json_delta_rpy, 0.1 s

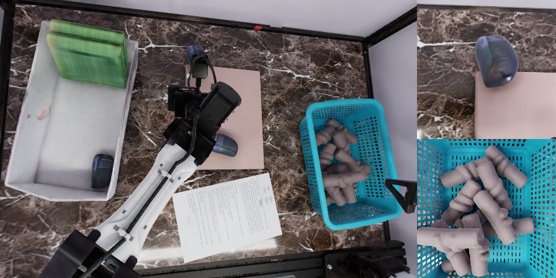R 261 -370 240, 41 5 -91, 11 -99 0, 96. L 505 99 100, 74 -5 -67, -1 -100 7, 85. Camera 289 202 702, 13 -22 -97, -2 -98 22

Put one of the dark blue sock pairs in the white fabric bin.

{"left": {"position": {"x": 3.4, "y": -2.1, "z": -1.3}, "rotation": {"roll": 0.0, "pitch": -0.5, "yaw": 0.1}}}
